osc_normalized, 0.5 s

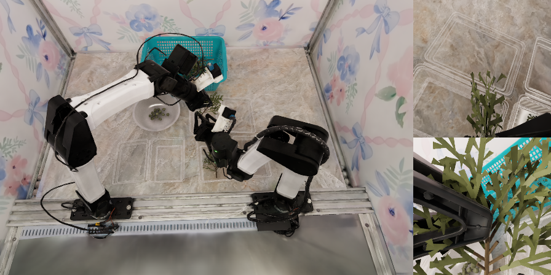R 279 -44 136, 94 33 -8, 21 -75 -63, 45. L 307 -62 184, 15 -62 -77, -91 -39 14, 16. Camera -169 -39 838, 46 -2 -89, -4 -100 0

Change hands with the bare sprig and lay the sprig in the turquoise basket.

[-0.048, -0.017, 0.003, -0.011, 0.028, 0.022, -0.10, 0.004, -0.001, 0.001, 0.000, 0.000, 0.000, 1.00]
